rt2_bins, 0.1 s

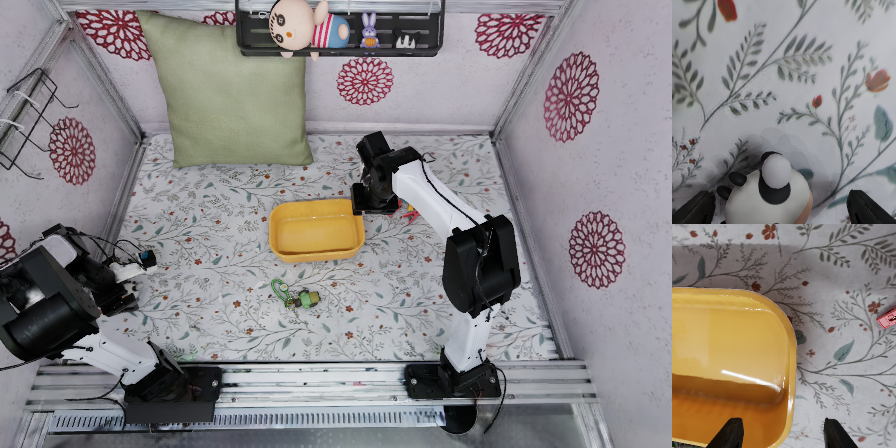R 381 -124 130, 22 18 -96, 12 -98 -15, 46. L 208 462 23, 3 -10 -99, -83 -56 4, 80. Camera -108 -36 890, 51 -2 -86, -1 -100 1

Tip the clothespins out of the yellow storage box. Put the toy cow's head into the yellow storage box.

0 127 107 128 126 111 126 121 128 128 128 128 128 128 22
